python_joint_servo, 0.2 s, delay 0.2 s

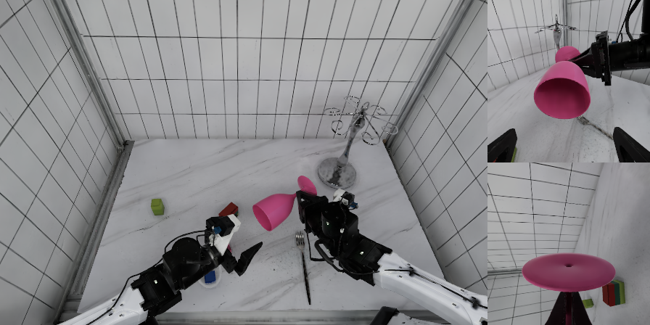R joints 41 63 38 8 22 91, 317 -105 234, 91 31 -26, -22 -18 -96, 8. L joints -51 46 24 14 -2 -1, 204 50 237, 63 -76 -14, -77 -64 0, 92. Camera -130 60 897, 65 -1 -76, 0 -100 1
right.servo_j([0.717, 1.095, 0.662, 0.143, 0.389, 1.589])
right.gripper.move(0.008)
left.servo_j([-0.898, 0.799, 0.416, 0.241, -0.031, -0.009])
left.gripper.move(0.092)

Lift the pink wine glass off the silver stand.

right.servo_j([0.707, 1.098, 0.647, 0.158, 0.318, 1.669])
right.gripper.move(0.001)
left.servo_j([-0.904, 0.802, 0.410, 0.282, -0.029, 0.002])
left.gripper.move(0.094)
